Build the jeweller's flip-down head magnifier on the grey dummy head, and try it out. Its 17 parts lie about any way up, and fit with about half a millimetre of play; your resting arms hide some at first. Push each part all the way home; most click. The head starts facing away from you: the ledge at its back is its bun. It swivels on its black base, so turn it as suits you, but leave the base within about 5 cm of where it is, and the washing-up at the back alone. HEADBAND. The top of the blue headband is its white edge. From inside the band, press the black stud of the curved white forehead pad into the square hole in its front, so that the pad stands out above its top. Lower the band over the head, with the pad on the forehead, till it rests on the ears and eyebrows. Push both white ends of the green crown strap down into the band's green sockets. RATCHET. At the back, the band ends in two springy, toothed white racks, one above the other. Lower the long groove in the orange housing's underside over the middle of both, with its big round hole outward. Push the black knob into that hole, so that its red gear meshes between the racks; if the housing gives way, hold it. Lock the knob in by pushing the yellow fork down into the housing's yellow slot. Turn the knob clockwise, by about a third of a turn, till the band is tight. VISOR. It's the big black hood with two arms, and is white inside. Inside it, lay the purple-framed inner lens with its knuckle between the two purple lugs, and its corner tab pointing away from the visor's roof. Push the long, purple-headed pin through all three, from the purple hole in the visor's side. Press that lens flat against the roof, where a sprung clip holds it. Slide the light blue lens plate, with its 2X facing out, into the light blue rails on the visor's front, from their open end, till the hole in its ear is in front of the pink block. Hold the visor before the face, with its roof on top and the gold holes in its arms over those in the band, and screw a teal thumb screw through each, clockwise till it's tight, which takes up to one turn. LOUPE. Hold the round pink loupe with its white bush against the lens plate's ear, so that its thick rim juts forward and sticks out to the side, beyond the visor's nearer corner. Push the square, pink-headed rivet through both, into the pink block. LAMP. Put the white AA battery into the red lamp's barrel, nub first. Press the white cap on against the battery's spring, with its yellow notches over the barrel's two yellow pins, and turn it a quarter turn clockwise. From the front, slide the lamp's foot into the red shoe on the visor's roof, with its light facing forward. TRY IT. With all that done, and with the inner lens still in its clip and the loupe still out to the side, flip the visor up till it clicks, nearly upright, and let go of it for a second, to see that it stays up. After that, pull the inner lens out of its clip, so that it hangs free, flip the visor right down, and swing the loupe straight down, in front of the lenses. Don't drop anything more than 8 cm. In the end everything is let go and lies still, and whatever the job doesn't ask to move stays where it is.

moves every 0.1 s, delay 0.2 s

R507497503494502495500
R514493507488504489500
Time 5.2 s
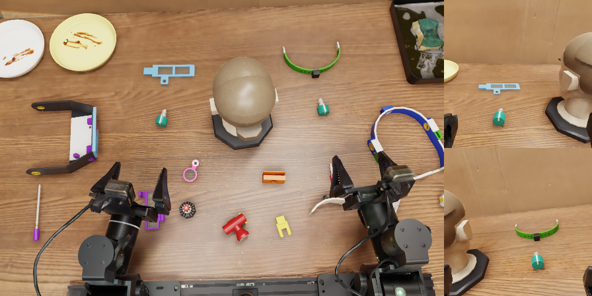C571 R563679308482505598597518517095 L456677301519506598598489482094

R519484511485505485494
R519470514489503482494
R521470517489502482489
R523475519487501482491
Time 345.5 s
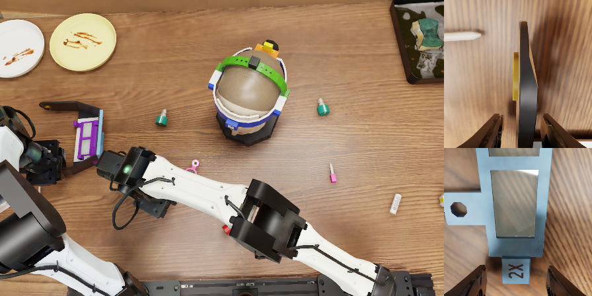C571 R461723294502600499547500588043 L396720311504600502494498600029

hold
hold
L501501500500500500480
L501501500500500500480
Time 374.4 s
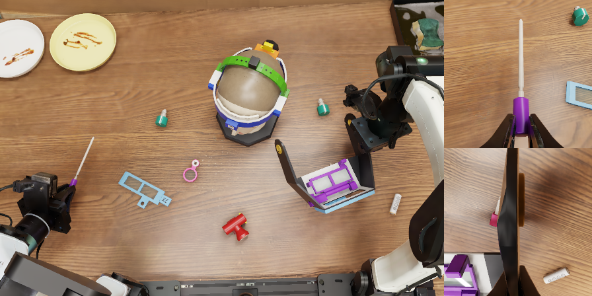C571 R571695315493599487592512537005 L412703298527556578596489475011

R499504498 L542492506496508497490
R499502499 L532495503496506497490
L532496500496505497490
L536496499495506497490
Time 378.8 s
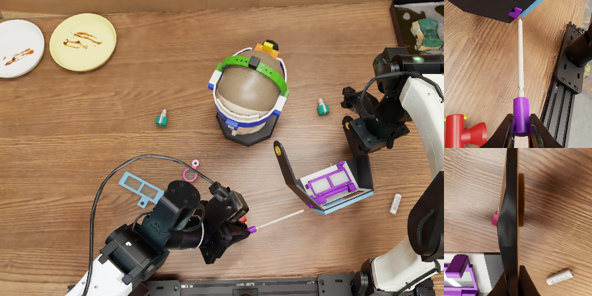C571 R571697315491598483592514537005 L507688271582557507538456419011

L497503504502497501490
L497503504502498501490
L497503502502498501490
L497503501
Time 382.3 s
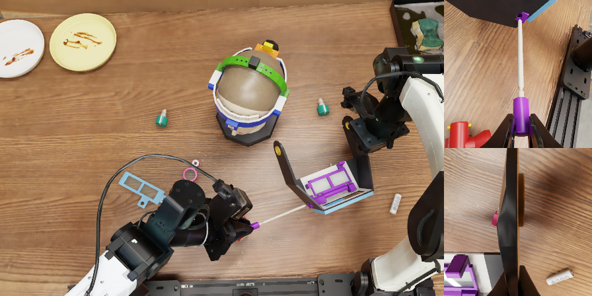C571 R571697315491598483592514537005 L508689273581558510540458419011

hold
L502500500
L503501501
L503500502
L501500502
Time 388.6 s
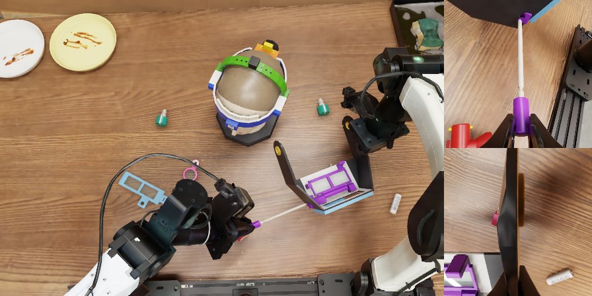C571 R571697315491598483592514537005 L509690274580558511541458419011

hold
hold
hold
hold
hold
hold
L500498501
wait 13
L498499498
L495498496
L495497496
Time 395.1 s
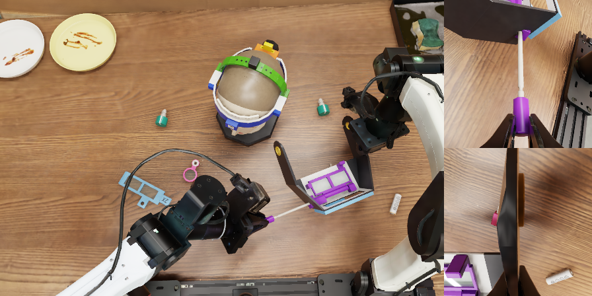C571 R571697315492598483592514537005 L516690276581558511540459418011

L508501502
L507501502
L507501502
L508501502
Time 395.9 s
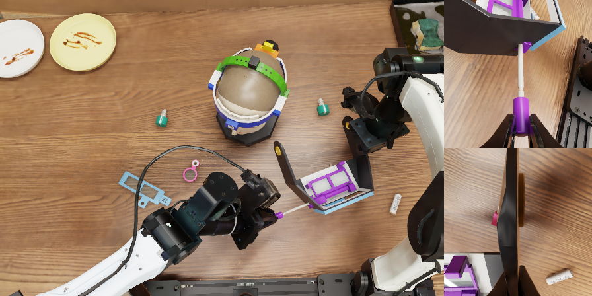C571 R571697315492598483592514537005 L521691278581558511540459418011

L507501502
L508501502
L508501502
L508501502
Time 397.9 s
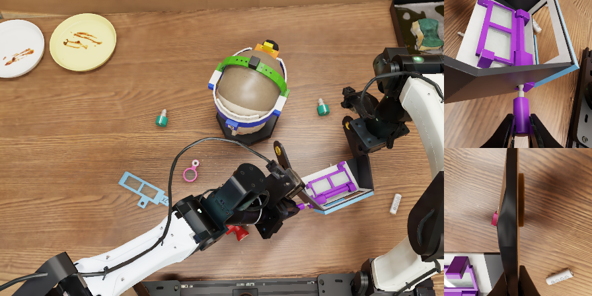C571 R571697315492598483592514537005 L533693283581558511541459418011

L502500500
hold
hold
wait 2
L502500500
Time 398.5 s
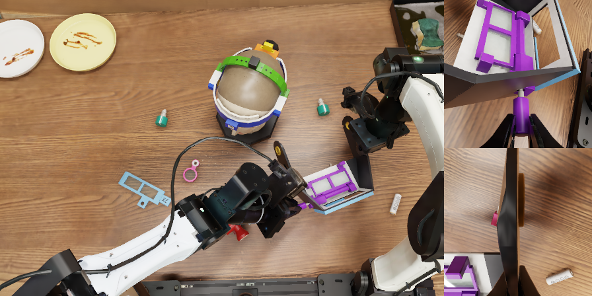C571 R571697315492598483592514537005 L533693284581558511541459418011

L504500501500500499490
L506501502
R496499499500500502496 L506499502
R492499498499501504496 L504497503501500499490
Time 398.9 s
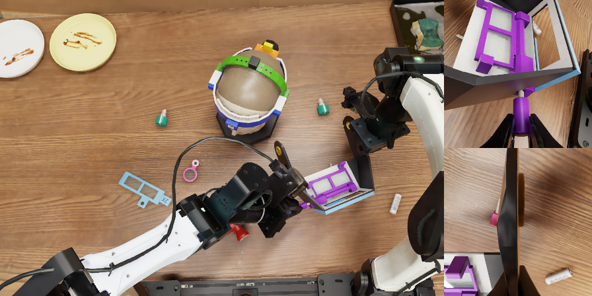C571 R571697315492598483592514537005 L534693284581558511540459418011

R487499498499502506496 L504496503
R484498497499502508496 L504495504501499498490
R483498497498503509496 L504495503
R482498497498503509496 L503494503502500498490
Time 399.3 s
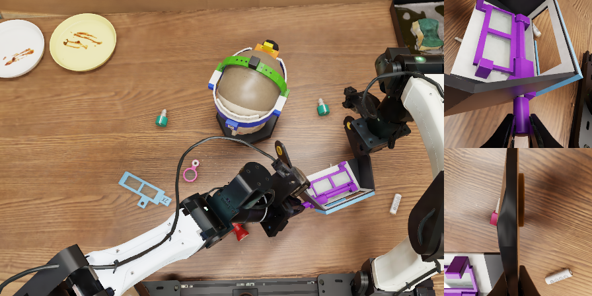C571 R571697315491598483592514537005 L535693284581558511540459418011

R483498497498503509496 L503494503
R483498497498503509496 L503494503
R483498497499503509496 L503494503
R483498497498503509496 L503494503
R483498497498503509496 L503495503
R483498497498503509496 L503495503
R483498497498503509496 L503495503
R482498497498503509496 L503495503
R482498497498503509496 L503494503
R491499499499501504496 L501498501501500499490
R499500500500499499496 L499502499500500499490
L499502499500500499524
L499501499500500499524
R498500500 L498502498500500500517
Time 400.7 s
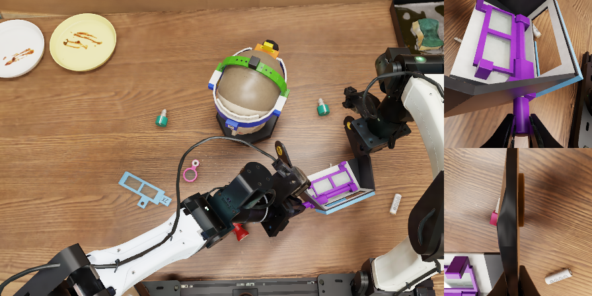C571 R571697315492598483592514537005 L536693284581557511540459418014

L496506497
L496506497
L495506497
L491503497
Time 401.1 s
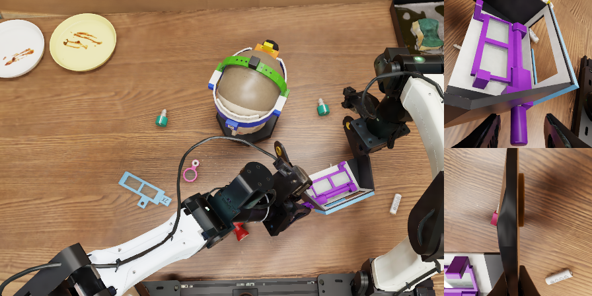C571 R571697315491598483592514537005 L536692285582555511539459418034

L487500496
L483497496
L483494496
L483497496
L484500497
L484501497
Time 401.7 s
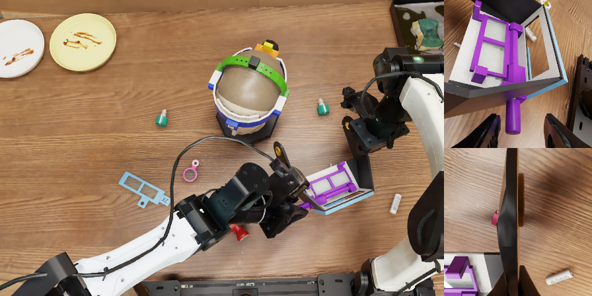C571 R571697315492598483591514538005 L534690283582556511539459418034

L485501497
L485501497
L487502497
L489504497
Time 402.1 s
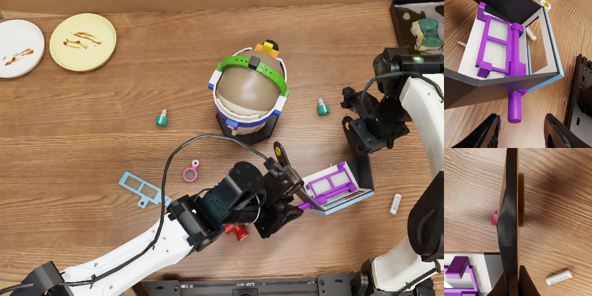C571 R571697315492598483591514538005 L531688283582556512540459418034

L491506496
L491507496
L491507497
L494504498
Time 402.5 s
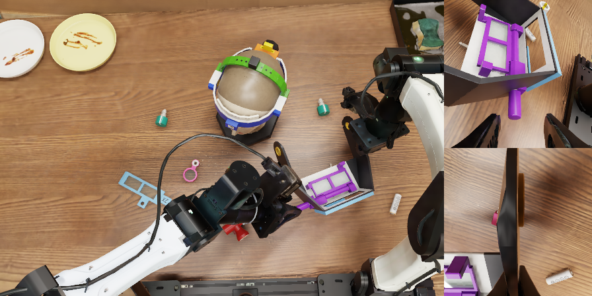C571 R571697315492598483591514538005 L530687283582556512539459418034

L497502499
L498501499
hold
hold
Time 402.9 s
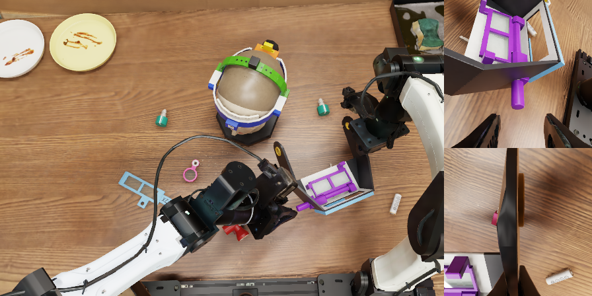C571 R571697315492598483592514538005 L529688283582556511539459418034

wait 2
L491501505496496502500
L482503510492491504500
L480505515489486505500
L483506518488483505500
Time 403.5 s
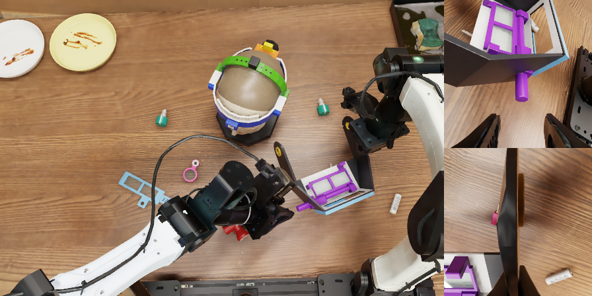C571 R571697315492598483592514538005 L526690283580559510542457420034

L484508519487481505500
L484508523487479506500
R497491494501508502496 L483508524487478506500
R494483487501516503496 L483507525488477506500
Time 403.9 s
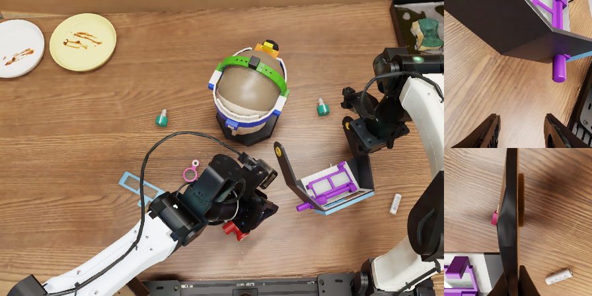C571 R571697315492598483592514538005 L519694286574566513556451433034

R490477483502523505496 L483506526489476506500
R487472482504527506496 L482506525489476506500
R485474480503529507496 L481506525489476506500
R484478479500529508496 L480506524489476506500
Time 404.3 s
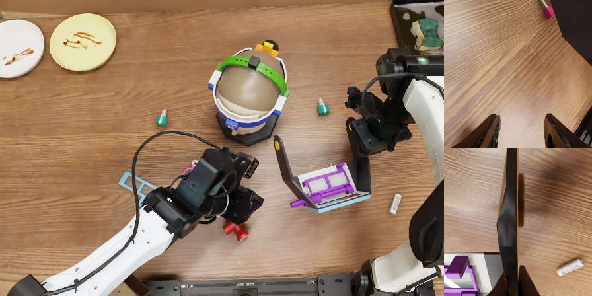C571 R570693312489598484596515525005 L511699290565574517572447454034

R483481479499530509496 L480505523489476507505
R483481480499530510496 L479505522490476507505
R482481481498530510496 L479505521491475506500
R481482482498529511496 L478505520491475507500
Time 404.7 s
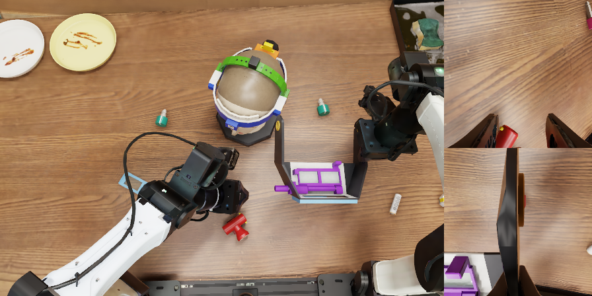C571 R567686307481598489598519499005 L503703293555582518583448479037

R481483484497529511496 L476505518490475507500
R481484484497529512496 L476505518491475507500
R480484485496529512496 L475504517492475507500
R479484485495529513496 L475504516492475508500
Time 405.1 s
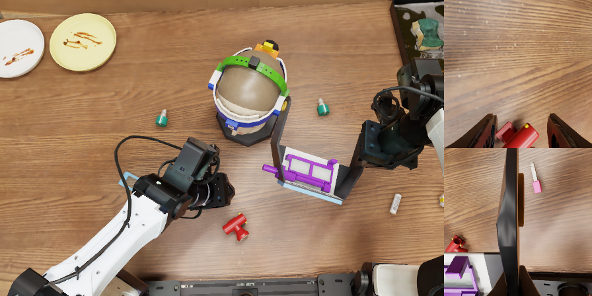C571 R563681303474596493594524475005 L496705295546587517588453502038

R479484487494528513496 L474503515492474508500
R479485488494528513496 L474503515492474508500
R479485488493528514496 L473502513493474508505
R478485488493527514496 L473502512493475509505
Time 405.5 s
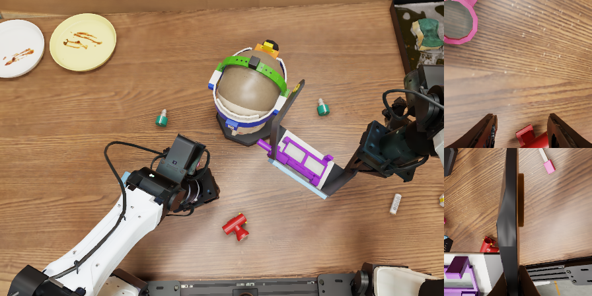C571 R558675299464593499579530447005 L487708296534593515587462531038

R477485489492526515496 L473502511493475509500
R478486490491526515496 L472502511493475509500
R477486491490525516496 L472501509494474510500
R477486492490525516496 L471500507494475510500
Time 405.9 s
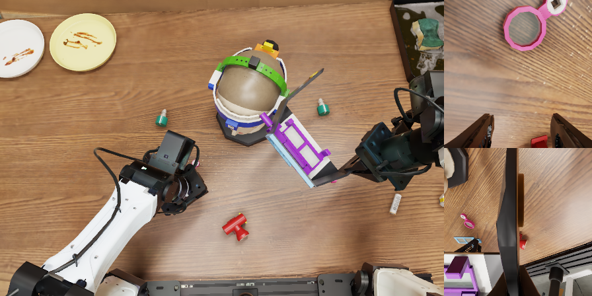C571 R554671297456590504559532426005 L478710295524596511580474554043

R476486492489524517496 L471499506494475511500
R475486492488523517496 L471499506494475511500
R476486495488522517496 L472499505494475511500
R477487496489519516496 L474498505495477511500
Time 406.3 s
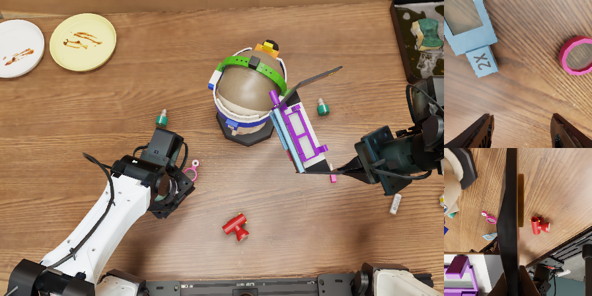C571 R549668295447585506535528410005 L469711293514599504567487573043

R481489496491515514496 L479498506497481510500
R481490496491514513496 L487497510500488508500
R481490497492513513496 L492497511502492506500
R482490497492512513496 L494497511502495505500
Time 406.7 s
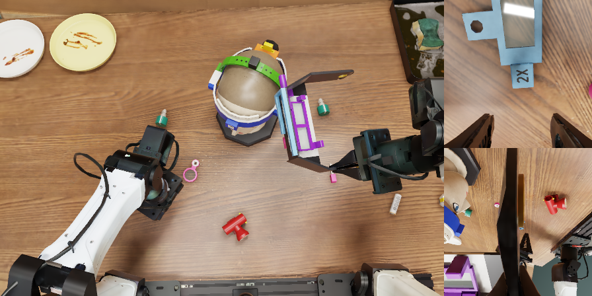C571 R545665295440580508513519403005 L463712291507600498552498586043

R486492496495508510496 L495497510502496504500
R487493496495507510496 L495497510502497504500
R486493496495506510496 L495497510502497504500
R485492497495507510496 L496498508501498503500
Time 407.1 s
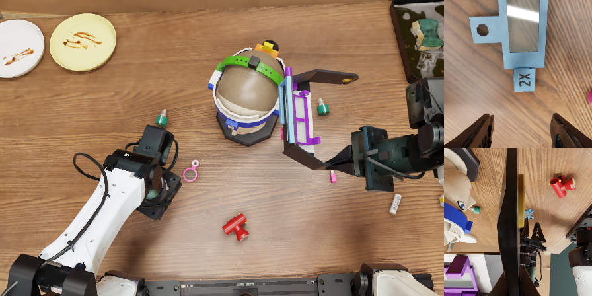C571 R542663296435576509500511401005 L462712292505600499549498587043

R484492497495507510496 L497500504
R487494496496505509496 L498500502
R490495494498503507496
R492496495500501506496
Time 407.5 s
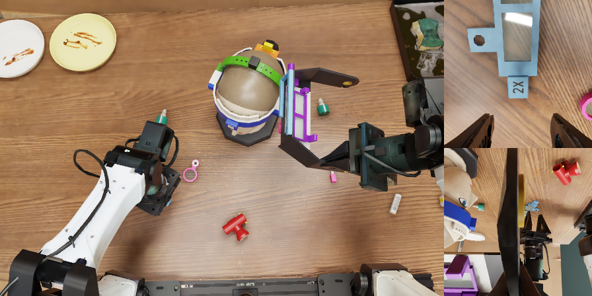C571 R539662297432573509491505400005 L461711294503600500547499588043

R493496495502499505496
R493496495502499505496
R494496495503498504496
R495496496502498503496
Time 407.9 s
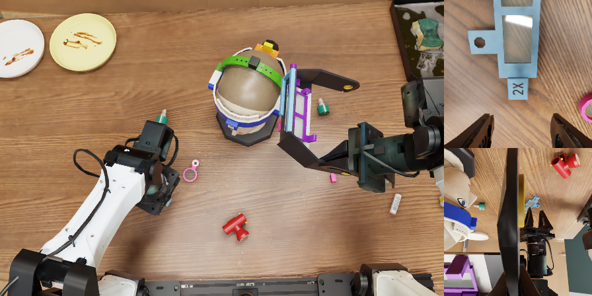C571 R538661296431572509488502401005 L461711294502600500547499588043

R497497497
R498500499
hold
hold
